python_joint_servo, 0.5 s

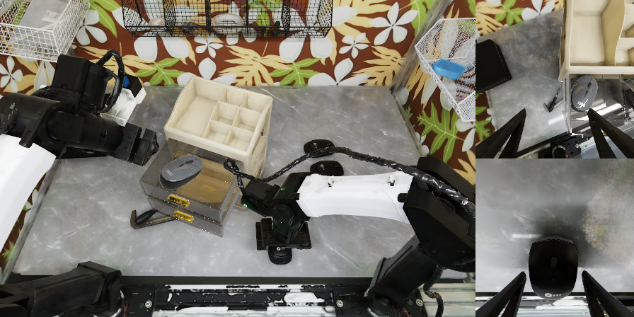R joints 57 92 51 -50 0 56, 130 -91 23, -1 -1 -100, 3 -100 1, 78. L joints -16 64 80 -71 3 5, 251 225 280, 53 -20 -82, -38 -93 -1, 91. Camera -149 17 761, 60 0 -80, 0 -100 0
right.servo_j([0.998, 1.607, 0.890, -0.866, -0.002, 0.971])
right.gripper.move(0.078)
left.servo_j([-0.281, 1.114, 1.401, -1.242, 0.052, 0.095])
left.gripper.move(0.091)

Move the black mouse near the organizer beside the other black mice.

right.servo_j([1.002, 1.610, 0.890, -0.861, -0.001, 0.976])
right.gripper.move(0.038)
left.servo_j([-0.281, 1.115, 1.401, -1.242, 0.052, 0.094])
left.gripper.move(0.092)
